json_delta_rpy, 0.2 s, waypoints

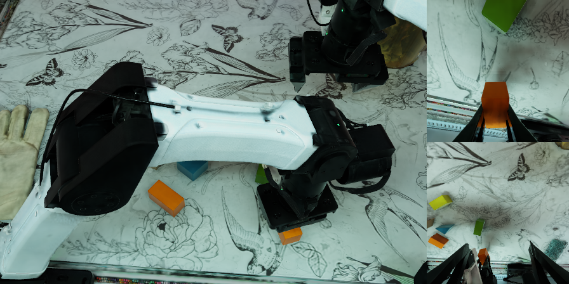R 301 -141 186, 17 0 -99, 4 -100 0, 89. L 123 -95 54, -1 1 -100, 34 -94 -1, 30. Camera -158 12 701, 55 3 -83, 6 -100 1

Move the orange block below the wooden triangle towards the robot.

{"right": {"position": {"x": 0.0, "y": -0.1, "z": -0.1}, "rotation": {"roll": -0.1, "pitch": 0.0, "yaw": 0.0}, "grip": 0.93}, "left": {"position": {"x": -0.7, "y": -0.9, "z": -11.8}, "rotation": {"roll": 0.2, "pitch": -1.4, "yaw": -0.5}, "grip": 0.00}}
